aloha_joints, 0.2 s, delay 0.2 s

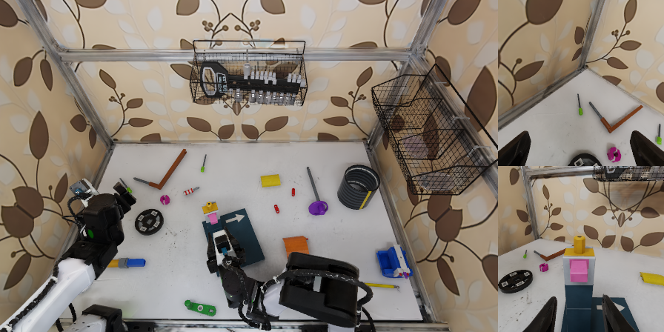R joints 74 105 30 75 53 -1, 233 27 164, 94 35 1, 35 -94 1, 42. L joints -9 55 31 2 -38 -28, 321 357 224, 82 49 -30, 56 -79 24, 92. Camera -112 -78 901, 63 3 -78, 2 -100 -2
[-0.149, 0.959, 0.541, 0.033, -0.655, -0.489, 1.00, 1.288, 1.832, 0.525, 1.312, 0.930, -0.015, 0.46]

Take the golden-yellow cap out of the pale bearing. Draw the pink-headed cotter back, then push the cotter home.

[-0.149, 0.959, 0.541, 0.033, -0.655, -0.489, 1.00, 1.301, 1.857, 0.554, 1.336, 0.945, -0.037, 0.45]
